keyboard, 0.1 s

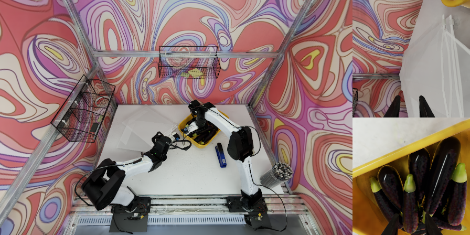R 149 787 555, 2 98 18, -43 -15 89, 35. L -100 747 485, -14 34 93, 31 91 -29, 23. Camera 892, 0 77 64, 100 0 0

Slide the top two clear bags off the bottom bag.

R> a1 r1 w1 x1 L> d1 f5 x1
